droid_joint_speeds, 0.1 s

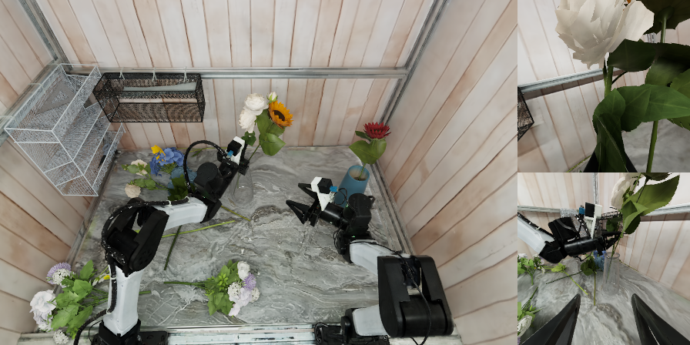R joints 1 82 28 53 -55 0, 345 -168 226, 58 82 -1, 82 -58 -1, 70. L joints -32 122 76 61 -1 15, 514 -20 279, 82 -51 26, -46 -85 -24, 2. Camera -117 -42 901, 63 -2 -77, -3 -100 0

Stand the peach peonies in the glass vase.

[0.00, 0.00, 0.00, 0.00, 0.00, 0.00, 0.25, 0.00, 0.05, 0.02, -0.08, -0.01, 0.00, 1.00]
